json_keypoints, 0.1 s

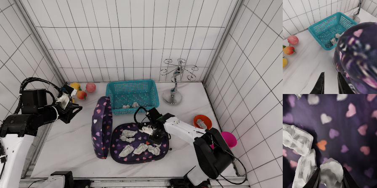R 233 -133 56, 8 15 -99, 91 -42 1, 35. L 270 230 329, 66 -44 -61, -55 -83 1, 20. Camera -125 -58 887, 64 0 -76, -1 -100 0
{"right": {"points": [223.9, -151.2, 174.6, 208.3, -121.6, 56.1, 258.2, -144.6, 56.5]}, "left": {"points": [191.4, 283.6, 401.9, 259.1, 213.5, 329.1, 281.4, 247.1, 328.6]}}

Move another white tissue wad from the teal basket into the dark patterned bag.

{"right": {"points": [230.6, -142.2, 167.8, 193.2, -105.5, 50.0, 280.3, -142.1, 48.8]}, "left": {"points": [192.5, 283.9, 404.9, 261.1, 213.8, 332.9, 283.3, 247.4, 332.6]}}
